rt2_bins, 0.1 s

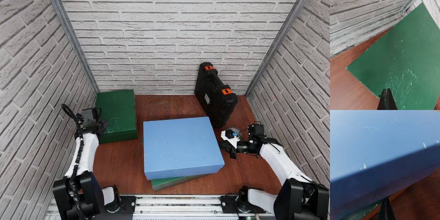R 233 -194 170, 27 85 -44, 95 -31 -1, 0. L 337 415 174, 61 26 -75, 74 -54 41, 0. Camera -121 73 883, 63 -1 -78, 0 -100 1

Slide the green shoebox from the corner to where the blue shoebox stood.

0 128 128 128 128 128 128 255 132 136 127 129 136 117 255
